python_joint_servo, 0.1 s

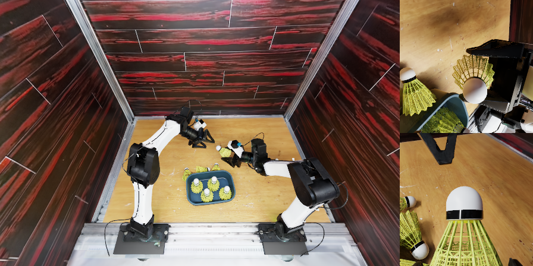R joints 15 97 39 31 -45 -23, 354 -79 126, 40 85 -33, 91 -41 4, 63. L joints -23 119 105 -58 50 -21, 374 15 191, -11 -78 -61, -12 -60 79, 64. Camera -118 45 884, 63 2 -77, 0 -100 -2
right.servo_j([0.267, 1.701, 0.681, 0.541, -0.788, -0.394])
right.gripper.move(0.063)
left.servo_j([-0.394, 2.070, 1.830, -1.005, 0.875, -0.373])
left.gripper.move(0.064)

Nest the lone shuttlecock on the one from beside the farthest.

right.servo_j([0.264, 1.689, 0.678, 0.549, -0.787, -0.397])
right.gripper.move(0.059)
left.servo_j([-0.398, 2.060, 1.855, -1.000, 0.899, -0.362])
